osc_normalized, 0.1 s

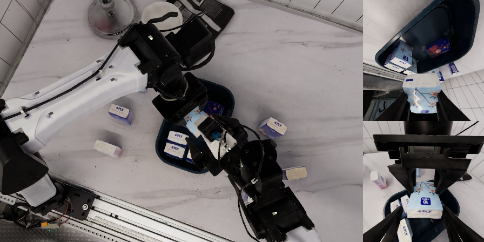R 267 -7 153, 46 75 -48, 87 -48 9, 74. L 291 28 149, -16 -42 -89, 85 -52 10, 42. Camera 145 0 751, 20 7 -98, 34 -94 0

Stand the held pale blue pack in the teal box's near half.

[0.004, 0.011, -0.007, 0.004, -0.008, 0.005, -0.67, 0.000, 0.000, 0.000, 0.000, 0.000, 0.000, 0.20]
